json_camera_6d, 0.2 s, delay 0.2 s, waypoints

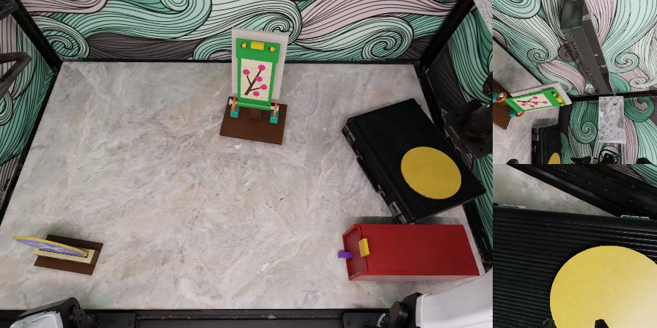R 446 -52 653, 21 16 96, 44 86 -24, 24. L -280 -155 367, 51 -60 62, 36 -51 -78, 73. Camera 708, 1 -47 -88
{"right": {"position": [0.446, -0.052, 0.653], "rotation": [0.871, -0.478, -0.115, 0.443, 0.865, -0.237], "gripper": 0.024}, "left": {"position": [-0.280, -0.155, 0.367], "rotation": [-0.782, -0.622, 0.040, 0.364, -0.507, -0.781], "gripper": 0.073}}

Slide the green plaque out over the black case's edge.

{"right": {"position": [0.474, -0.043, 0.654], "rotation": [0.861, -0.498, -0.108, 0.420, 0.814, -0.401], "gripper": 0.024}, "left": {"position": [-0.279, -0.154, 0.368], "rotation": [-0.780, -0.624, 0.042, 0.363, -0.507, -0.782], "gripper": 0.074}}
